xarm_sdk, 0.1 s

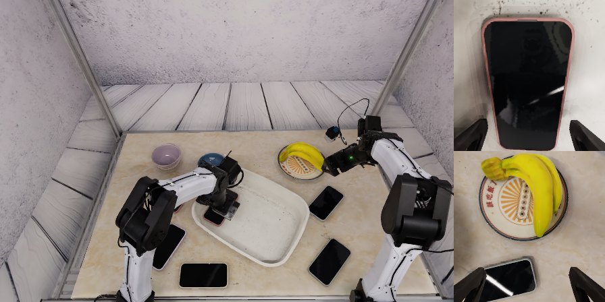R 456 -324 133, 41 26 -87, 52 -86 -1, 87. L 333 93 33, 15 1 -99, -49 -87 -8, 87. Camera -146 37 885, 66 2 -75, 1 -100 -2
right.set_servo_cartesian([456.5, -323.9, 133.3, -179.5, -29.2, 30.8])
right.set_gripper_position(845)
left.set_servo_cartesian([332.7, 92.7, 33.4, -175.5, -7.2, -29.9])
left.set_gripper_position(846)

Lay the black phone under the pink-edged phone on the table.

right.set_servo_cartesian([456.5, -323.8, 133.2, -179.5, -29.3, 30.9])
right.set_gripper_position(850)
left.set_servo_cartesian([336.7, 89.7, 23.0, -175.7, -8.1, -29.9])
left.set_gripper_position(850)
